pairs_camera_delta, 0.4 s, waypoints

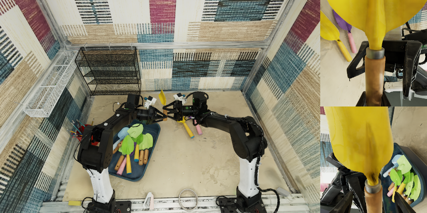R 32 26 875, -99 3 15, 14 57 81, 63. L 19 58 855, 97 14 22, 26 -51 -82, 21. Camera 876, -1 -64 -77

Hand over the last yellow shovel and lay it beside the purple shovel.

R: position x=-3 y=-5 z=+1 rotation rx=+3.1 ry=-0.8 rz=+0.6 grip=+1 | L: grip=-21
